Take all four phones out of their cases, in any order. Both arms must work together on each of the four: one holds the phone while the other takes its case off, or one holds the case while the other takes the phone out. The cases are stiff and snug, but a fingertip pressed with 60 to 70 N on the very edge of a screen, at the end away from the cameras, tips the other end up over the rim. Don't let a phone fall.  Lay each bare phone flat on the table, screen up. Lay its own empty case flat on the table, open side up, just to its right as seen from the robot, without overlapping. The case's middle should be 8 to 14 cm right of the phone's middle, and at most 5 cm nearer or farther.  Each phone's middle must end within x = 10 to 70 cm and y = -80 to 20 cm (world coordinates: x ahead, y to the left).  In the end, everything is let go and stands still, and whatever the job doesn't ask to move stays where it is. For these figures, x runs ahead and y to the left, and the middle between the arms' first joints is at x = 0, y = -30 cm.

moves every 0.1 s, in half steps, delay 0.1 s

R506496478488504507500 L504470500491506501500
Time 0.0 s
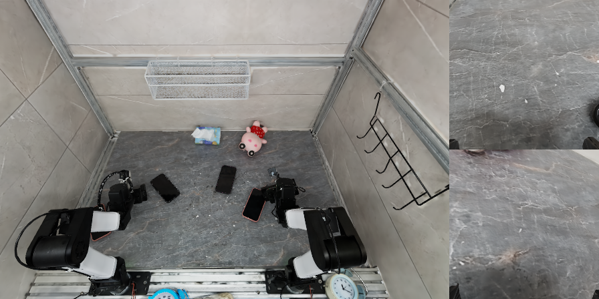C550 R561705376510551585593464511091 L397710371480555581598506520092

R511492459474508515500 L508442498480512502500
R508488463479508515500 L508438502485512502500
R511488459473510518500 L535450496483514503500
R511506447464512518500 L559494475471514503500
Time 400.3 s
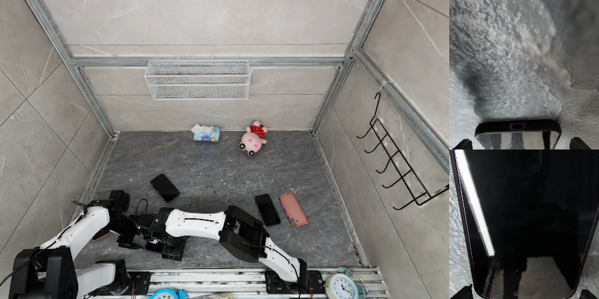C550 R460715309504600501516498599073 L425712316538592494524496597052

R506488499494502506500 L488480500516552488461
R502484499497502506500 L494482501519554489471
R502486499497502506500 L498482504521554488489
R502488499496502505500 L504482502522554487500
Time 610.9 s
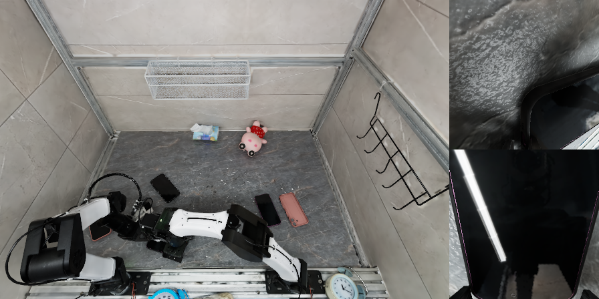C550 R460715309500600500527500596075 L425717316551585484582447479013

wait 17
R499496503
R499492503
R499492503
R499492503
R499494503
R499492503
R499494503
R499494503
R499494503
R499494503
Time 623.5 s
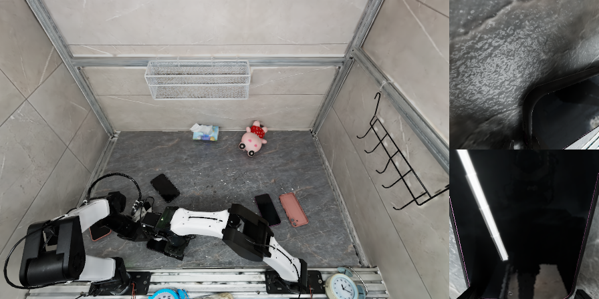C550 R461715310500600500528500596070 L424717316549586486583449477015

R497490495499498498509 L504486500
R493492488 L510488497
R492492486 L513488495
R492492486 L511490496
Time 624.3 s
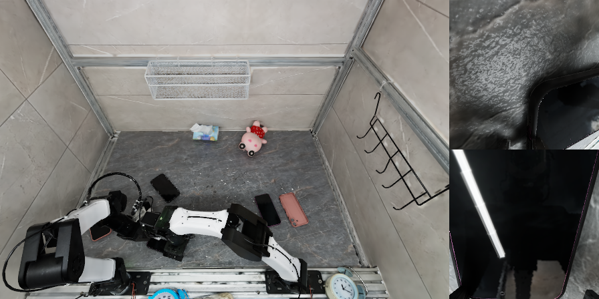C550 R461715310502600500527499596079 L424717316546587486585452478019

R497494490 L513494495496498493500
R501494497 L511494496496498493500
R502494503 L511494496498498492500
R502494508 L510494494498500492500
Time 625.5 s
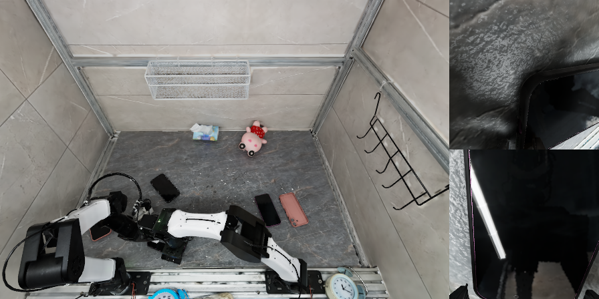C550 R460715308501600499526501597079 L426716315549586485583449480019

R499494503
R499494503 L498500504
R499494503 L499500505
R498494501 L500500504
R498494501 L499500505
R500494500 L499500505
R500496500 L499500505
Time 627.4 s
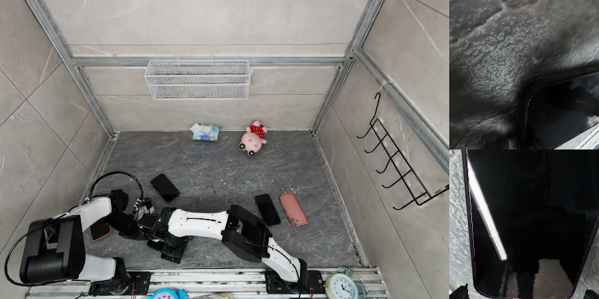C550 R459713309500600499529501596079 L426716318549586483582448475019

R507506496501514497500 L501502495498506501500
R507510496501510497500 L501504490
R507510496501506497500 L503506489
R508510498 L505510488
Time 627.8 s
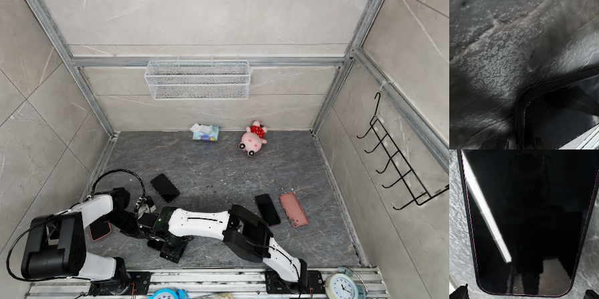C550 R459713309499600499533501594079 L426716318549586482581448474019

R508510498 L506514490
R508510498 L505514488
R508510498 L504512486
R504506500 L502510483
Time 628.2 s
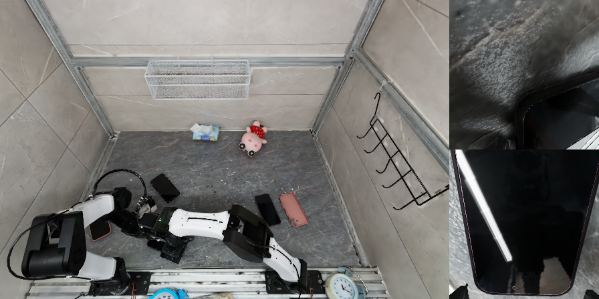C550 R460714308500600499534500594079 L427716319548586483581449472019

L502508483
L502508483
L502508483
L501506486
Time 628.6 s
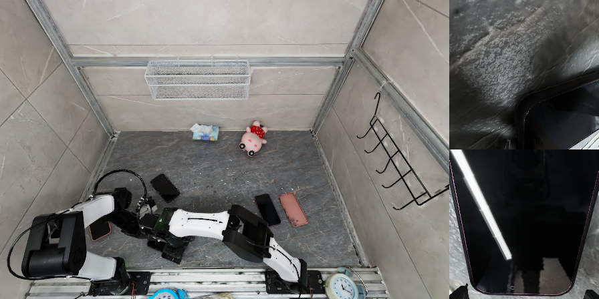C550 R461714308501600500534500594079 L427717319548586483581449472019

L501506486
L501506486497500502491
L499506487497502502491
L498504489498502501495
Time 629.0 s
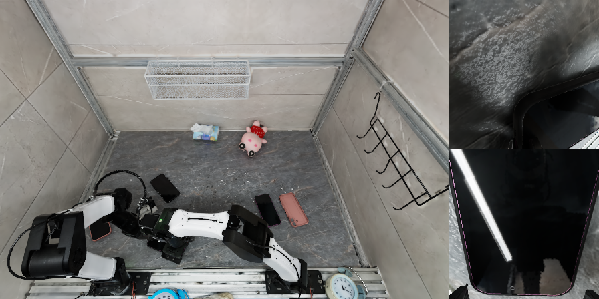C550 R461714308501600500534500594079 L428717318549585483581448473012

L497506490
L497506490
L497506490
L497506490
L497506490
L497506490
L497506490
L497506490
L497506490
L497506490
L497506490
L497506490498502504504
L497506490
L497506490
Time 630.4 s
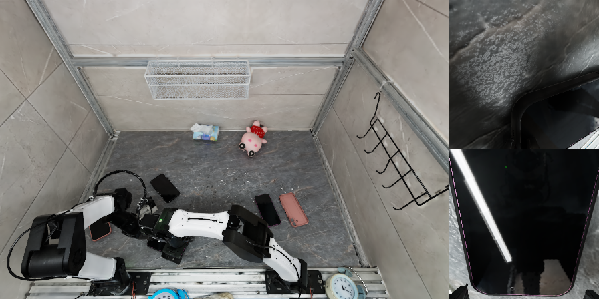C550 R461714308501600500534500594079 L428717318549585483581448473013

L497504490
L497504490
L498504489
L497504490497502502494
L497504490497502502494
L497504490
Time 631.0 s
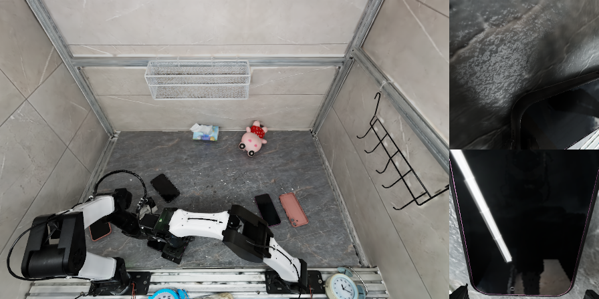C550 R461714308501600500534500594079 L428717318549585483581448473012

L497506490
L495506491
L495506491
L497506490
L497506490
L497506490
L497506490
L497506490
L497506490
L497506490
L494514494500504504500
L494520497501504506500
L495526499502504508500
L495526499502504508500
L493530500502504508500
L492536502505506509500
L492542502506506510500
L491546505506506510500
L492542510509506511500
L491542512509506511500
L491540512511506510500
L491540512511506510500
L491540512511506510500
L491540512511506510500
L491540512511506510500
L491540512511506510500
L491540512511506510490
L491540512511506510490
L491540512511506510491
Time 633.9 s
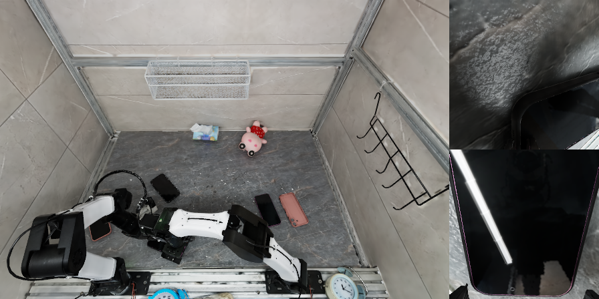C550 R461714308501600500534500594079 L428717318549585483581448473011

L491540512511506510491
L491540512511506510491
L491540512511506510491
L491540512511506510491
L491540512511506510491
L491540512511506510491
L491540512511506510492
L491540512511506510492
L491540512511506510492
L491540512511506510492
L491540512511506510492
L491540512511506510492
L491540512511506510492
L491540512511506510492
L491540512511506510492
L491540512511506510492
L491540512511506510492
L491540512511506510492
L491540512511506510492
L491540512511506510492
L491540512511506510492
L491540512511506510492
L491540512511508510492
L491540512511508510492
L491540512511506510492
L491540512511506510492
L491540512511506510492
L491540512511508510492
L491540512511508510492
L491540512511506510492
L487538510509506511492
L483536507508506514492
L481532507506506515492
L477530504504506519492
L479532503503506517492
L480534498501506518492
L480534498500506516492
L480534498500506516492
L480534498502506515492
L480534498503506517492
L480534498502506515492
L480534498502506515492
L480534498503506521492
L480534498504506527492
L479534496504506527493
L480534498504504523493
L481536499504502519494
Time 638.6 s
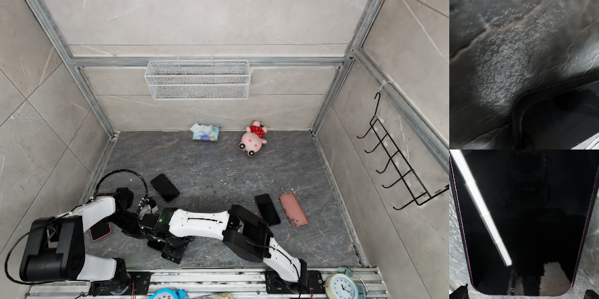C550 R461714308501600500534500594079 L427716318545588484583452472006

L477534497501504518500
L478534494500504516500
L479530500502504515500
L481532495502504515500
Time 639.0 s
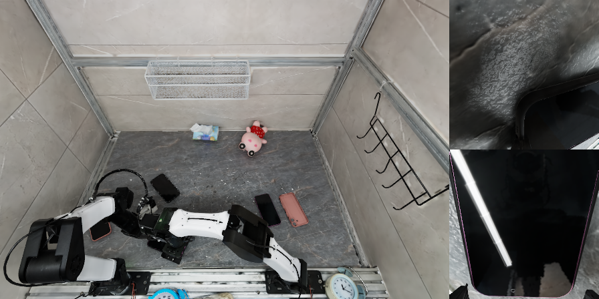C550 R461714308501600500534500594079 L427716319544588484584453471001

L481532495501504513500
L487512498500502507500
L496492500500500500500
L496488500
L495486503
L494486501495502491514
L492484502489500481513
L495488503490500483510
L500488507498502485500
L503486510504504491500
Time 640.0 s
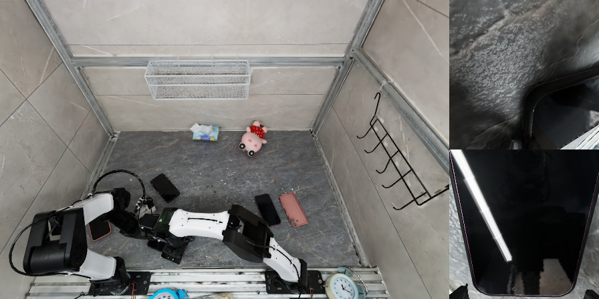C550 R461714308501600500534500594079 L425717318548585479582448475013

L503486510505502493500
L503486510503502494500
L503486510503500494500
L503486510503500494500
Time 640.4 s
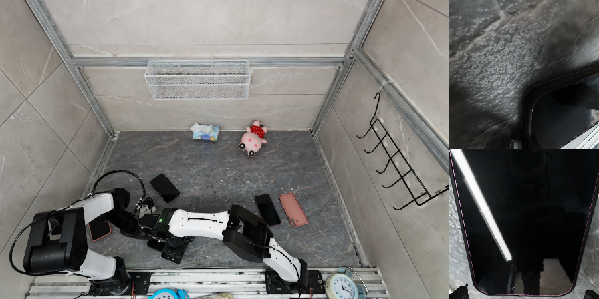C550 R461714308501600500534500594079 L426716318549585479581447474013

L502488508
L501492506
L500496504
hold
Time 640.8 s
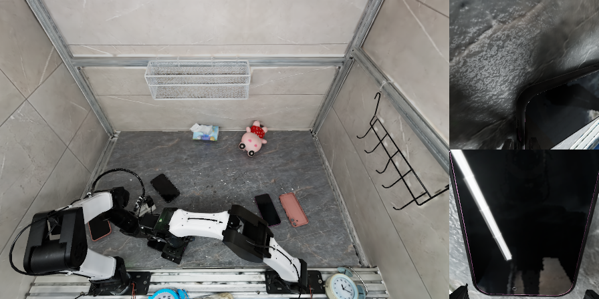C550 R461714308501600500534500594079 L426715319551584480580445474013

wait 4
L502504499
L503506498
L503508498
L506508499
L506510499
L507512496
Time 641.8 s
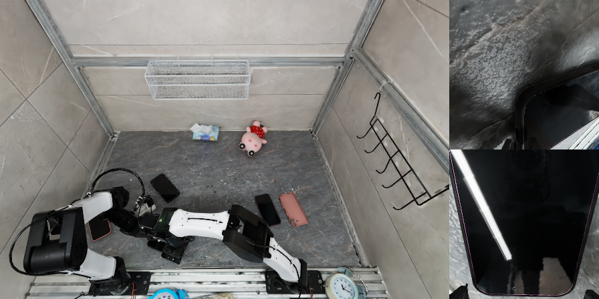C550 R461714308501600500534500594079 L426715319551584481580446473013

L509514495
L509518492
L509516492
L508514493
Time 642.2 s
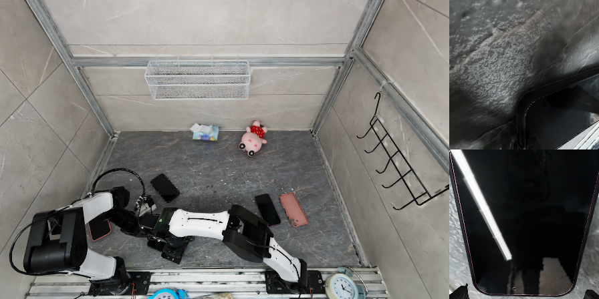C550 R461714308501600500534500594079 L426716319551584481580446473013

L508510493498500501495
L507510491497500499495
L507510491
L505510493
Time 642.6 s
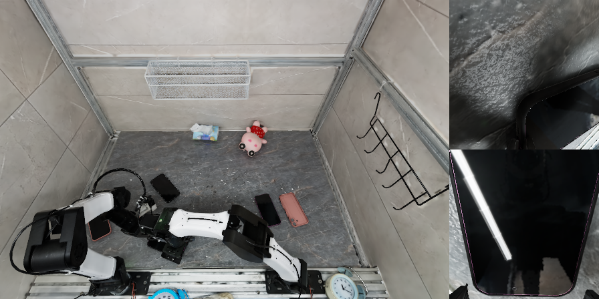C550 R461714308501600500534500594079 L427716319551584481580446473007

L503508494
L503506494
L503506494
L503506494
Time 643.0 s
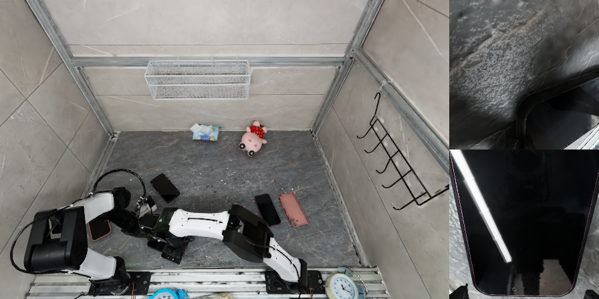C550 R461714308501600500534500594079 L427716319551584481580446474007

L503506494
L503506494
L503506494
L503506494
L503506494
L503506494
L499500498498498501507
L498492504498498501507
L501494502
L503494501
L504496500
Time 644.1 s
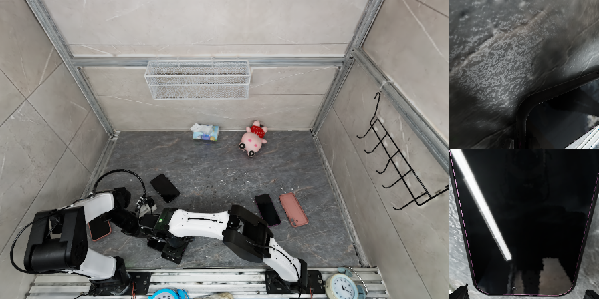C550 R461714308501600500534500594079 L427716319551584481580446475013

L503498501
L503500501
L503504501
L502508503504500502500
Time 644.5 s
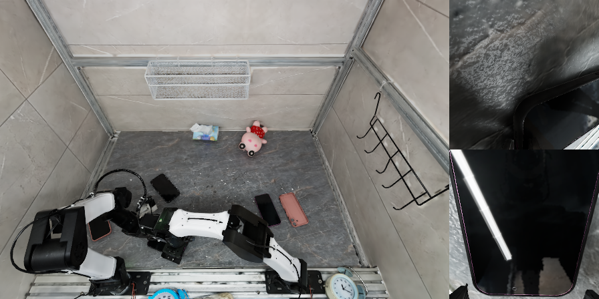C550 R461714308501600500534500594079 L428716319551584480580446475013

L499512505
L498516508506502503500
L497522511509502504500
L496520509507502505500
L498520508507502505500
L498520508507502505500
L498520508507502505500
L498520508506504503500
L498520508506504503500
L496520509507504505500
L498520508507502505500
R499504503 L498520508506502503500
R497504506500498500500 L498520508506502503500
R496504505 L498520508506504503500
R497504502 L498520508506504503500
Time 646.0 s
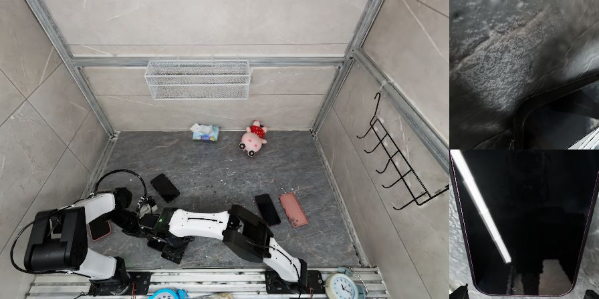C550 R461714308501600500534500594079 L428717319551584481580446475013

R499506503 L496520509507502505500
R501508502 L498520508507502505500
R501508502 L498520508506502503500
R501508502 L498520508506504503500
R501508502 L498520508506504503500
R501508502 L498520508507504505500
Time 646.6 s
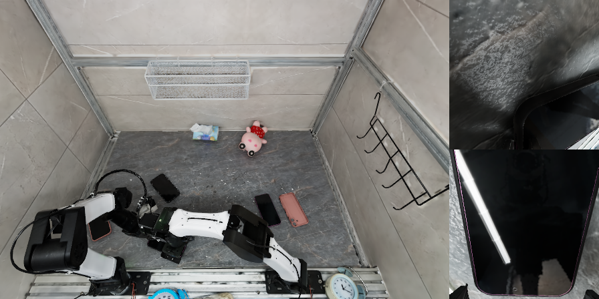C550 R460714309500600500533500594079 L428717319551584481580446475013

R501508502 L496520509507502505500
R501508502 L496520509506502503500
R501508502 L498520508506504503500
R501508502 L498520508507504505500
R500508500 L498520508507504505500
R502506499 L496520509506502503500
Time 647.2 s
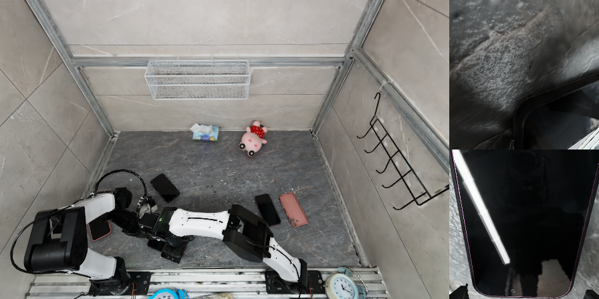C550 R460714309501600500533500594079 L428717319551584481580446475013

L496520509506502503500
L498520508507504505500
L498520508507504505500
R500498500500500500507 L496520509507502505500
R500498500500500500507 L496520509507502505500
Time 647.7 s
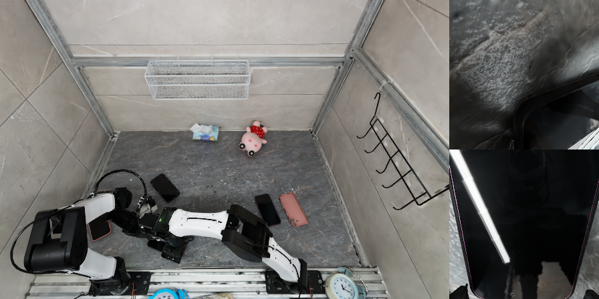C550 R461715309501600500533500594081 L428717319551584481580446475013

L496520509507504505500
L498520508507504505500
L498520508507504505500
L496520509506502503500
R500498500500500500492 L496520509507502505500
R500498500500500500492 L496520509507504505500
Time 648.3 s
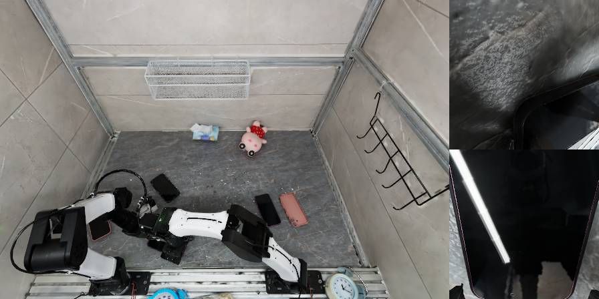C550 R460715309501600500533500594084 L428717319551584481580446475013

R500500500500500500495 L496520509507504505500
L498520508506504503500
L496520509507504505500
L496520509507504505500
L496520509507502505500
L496520509507504505500
L496520509507504505500
L496520509507504505500
L496520509507502505500
L496520509507504505500
L498520508507504505500
L496520509507504505500
R500500500500500500505 L496520509507504505500
R500500500500500500505 L496520509507504505500
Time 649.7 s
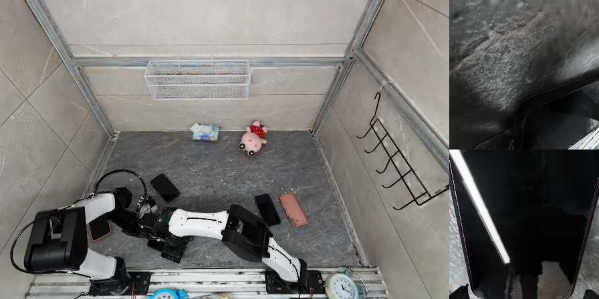C550 R460715309501600500533500594080 L428717319551584481580446475013

L496520509507502505500
L496520509507504505500
L496520509507504505500
L496520509507504505500
R500500500500500500494 L496520509507504505500
R500500500500500500494 L495520507507504505500
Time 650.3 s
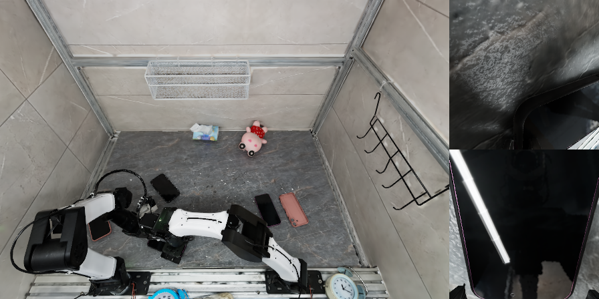C550 R460715309501600500533500594081 L428717319551584481580446475013

L496520509507504505500
L496520509507504505500
L496520509507504505500
L495520507507504505500
L496520509507504505500
L496520509507504505500
L495520507507504505500
L496520509507504505500
L496520509507504505500
L496520509507504505500
L496520509507504505500
L496520509507504505500
R500504500 L496520509507504505500
R500508500 L495520507507504505500
R502508499 L495520507507504505500
R502510499 L495520507507504505500
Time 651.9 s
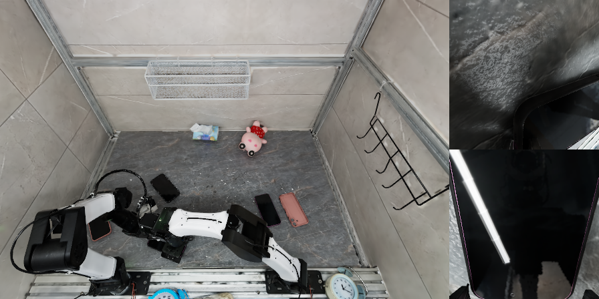C550 R460715309500600500533500594078 L428717319551584481580446475013

R503512498 L495520507507504505500
R506514499 L496520509507504505500
R508516498 L496520509507504505500
R510518497500500496500 L496520509507504505500
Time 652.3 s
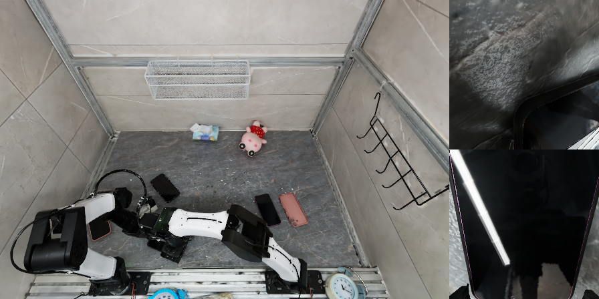C550 R460715309500600500533500594078 L428717319551584481580446475013

R508516498 L495520507507504505500
R508514498 L495520507507504505500
R508514498 L496520509507504505500
R508514498 L496520509507504505500
R508514498 L495520507507504505500
R508514498 L495520507507504505500
R508514498 L495520507507504505500
R508514498 L496520509507504505500
R506512494 L495520507507504505500
R507512491 L495520507507504505500
R507512491 L495520507507504505500
R509512495 L495520507507504505500
R509512495 L495520507507504505500
R509512495 L495520507507504505500
R509512495 L495520507507504505500
R508512493 L495520507507504505500
R509512495500500496495 L495520507507504505500
R509512495500500496495 L495520507507504505500
R507512496 L495520507507504505500
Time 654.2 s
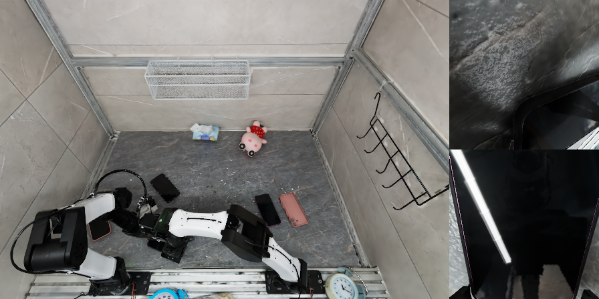C550 R460715309499600499533501594074 L428717319551584481580446475013

R508512498 L495520507507504505500
R509512499 L495520507507504505500
R508512498 L495520507507504505500
R508512498 L495520507507504505500
R509512499 L495520507507504505500
R508512498 L495520507507504505500
R508512498 L495520507507504505500
R509512499 L495520507507504505500
R509512499 L495520507506504506500
R508512498 L495520507506504506500
R508512498 L495520507507504505500
R509510499503500494500 L495520507507504505500
R508510498508500493500 L495520507507504505500
R508510498508500493500 L495520507506504506500
R509510499508500493500 L495520507506504506500
R509510499508500493500 L495520507506504506500
R509510499506500494500 L495520507507504505500
R509510499506500494500 L495520507507504505500
R509510499506500494500 L495520507506504506500
R508510498506500494500 L495520507506504506500
R509510499508500493500 L495520507507504505500
R509510499508500493500 L495520507507504505500
R509510499506500494500 L495520507506504506500
R509510499506500494500 L495520507506504506500
R509510499506500494500 L495520507506504506500
R509502499506500494500 L495520507506504506500
R509496499506500494500 L495520507506504506500
R509496499506500494500 L495520507506504506500
R506496499506500494500 L495520507506504506500
R504496500506500494500 L495520507506504506500
R504496500506500494500 L495520507506504506500
R504496500506500494500 L495520507506504506500
R504496500506500494500 L495520507506504506500
R504498500504500495500 L495520507506504506500
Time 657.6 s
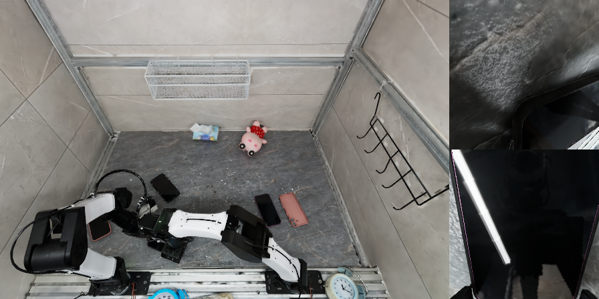C550 R460715309501600501533498594073 L428717319551584481580445475013

R506500499 L495520507506504506500
R504500500 L495520507506504506500
R504500500 L495520507506504506500
R504500500 L495520507506504506500
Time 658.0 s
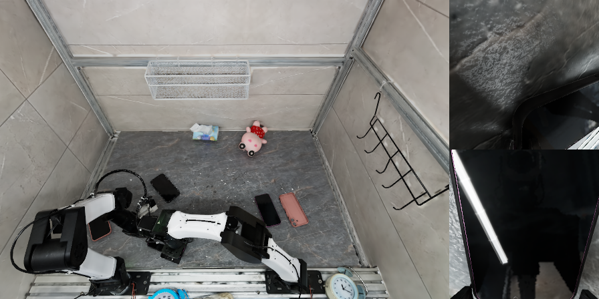C550 R460715309501600502533497594073 L428717319551584481580445475014

R504500500 L495520507506504506500
R504500500 L495520507506504506500
R504500500 L495520507506504506500
R504500500 L495520507506504506500
R504500500 L495520507506504506500
R504500500 L495520507506504506500
R504500500 L495520507506504506500
L495520507506504506500
L495520507506504506500
L495520507506504506500
L495520507506504506500
R502506499 L495520507506504506500
R502510499 L495520507506504506500
R502510499 L495520507506504506500
R502510499 L495520507506504506500
R502510499 L495520507506504506500
R502510499 L495520507506504506500
R502510499500500500506 L495520507506504506500
R502510499500500500506 L495520507506504506500
R502510499 L495520507506504506500
R500510496 L495520507506504506500
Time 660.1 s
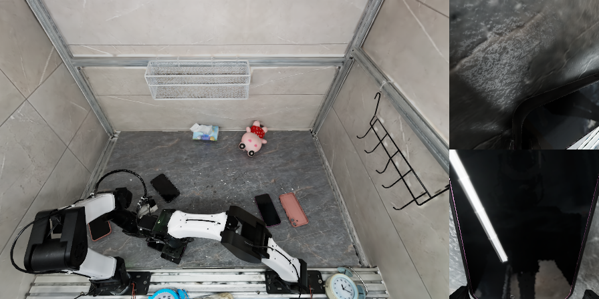C550 R460715309502600503533497594078 L428717319551584481580445475014

R500510496 L495520507506504506500
R500510496 L495520507506504506500
R500510496500500500495 L495520507506504506500
R500510496500500500495 L495520507506504506500
R501510497500500500495 L495520507506504506500
R502508499 L495520507506504506500
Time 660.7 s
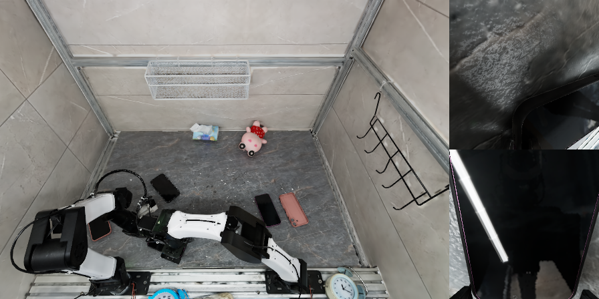C550 R460715309502600502533498594073 L428717319551584481580445475014

R502508499 L495520507506504506500
R503508501 L495520507506504506500
R503508501 L495520507506504506500
R503508501 L495520507506504506500
R503508501 L495520507506504506500
R503508501 L495520507506504506500
R503508501 L495520507506504506500
R503508501 L495520507506504506500
R503508501 L495520507506504506500
R503508501 L493520509506504506500
R503508501 L495520507506504506500
R503508501 L495520507506504506500
R503510501 L493520509506504506500
R504514500499500498500 L493520509506504506500
R506516499497500499500 L495520507506504506500
R506518499 L493520509506504506500
R507520496495500499500 L493520509506504506500
R506522494492500498500 L495520507506504506500
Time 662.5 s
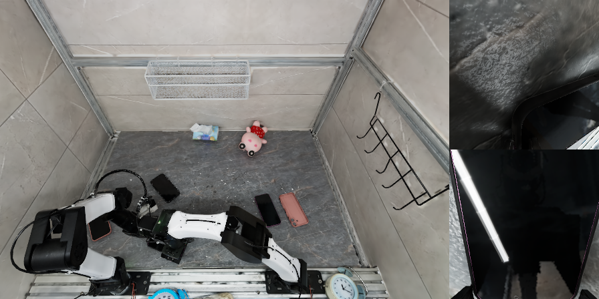C550 R460715308501600502533498594072 L428717319551584481580445475014

R506522494494500497500 L493520509506504506500
R506522494 L493520509506504506500
R506522494 L495520507506504506500
R506520494 L495520507506504506500
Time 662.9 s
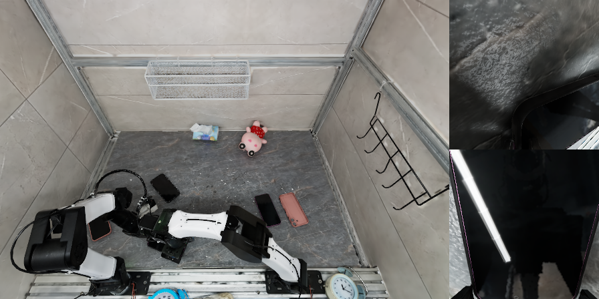C550 R460715308501600500534499594072 L428717319552584481580445475014

R506520494 L493520509506504506500
R506520494 L493520509506504506500
R506522494 L493520509506504506500
R506520494 L493520509506504506500
R506520494 L493520509506504506500
R506522494 L493520509506504506500
R507524496494498497500 L493520509506504506500
R508524498490498499500 L493520509506504506500
R507524496490498499500 L493520509506504506500
R507524496492498498500 L493520509506504506500
R507524496495498499500 L493520509506504506500
R506524499 L493520509506504506500
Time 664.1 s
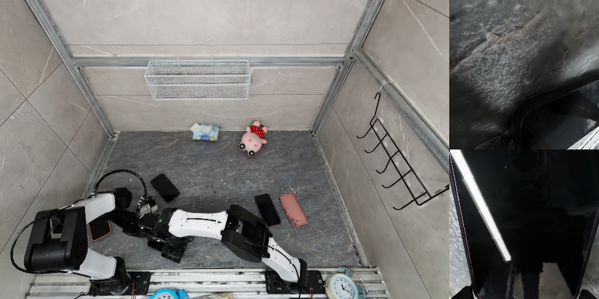C550 R460715308500600499534501594072 L428717319552584481580445475014

R506524499 L493520509506504506500
R506524499494498497500 L493520509506504506500
R507524496494498497500 L493520509506504506500
R505524497495498499500 L493520509506504506500
R505524497 L493520509506504506500
R508524498 L493520509506504506500
R508524498 L493520509506504506500
R507524496495498496500 L493520509506504506500
